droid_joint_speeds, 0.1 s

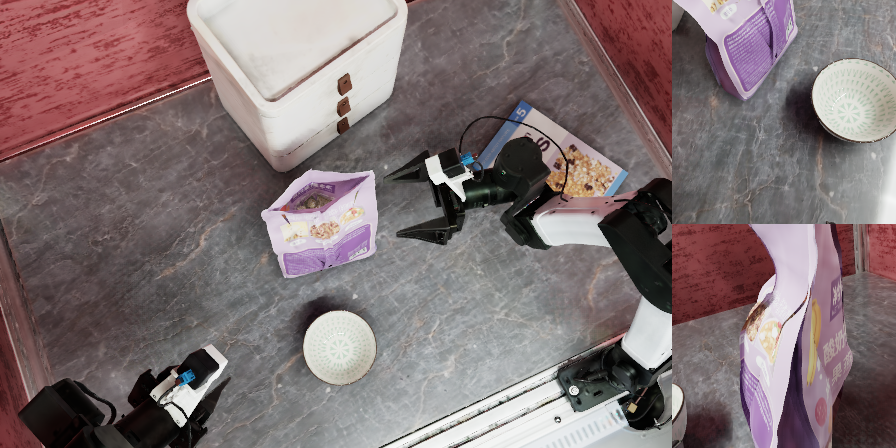R joints 13 115 44 65 -64 6, 370 -65 135, 23 97 -6, 95 -23 -19, 91. L joints 24 77 69 -83 48 91, 239 275 217, 28 -68 -68, -92 -39 1, 33. Camera 177 136 1018, 22 -11 -97, -40 -91 1

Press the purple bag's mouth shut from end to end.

[-0.02, 0.07, -0.05, 0.07, -0.02, -0.02, 0.00, 0.00, 0.00, 0.00, 0.00, 0.00, 0.00, 0.63]
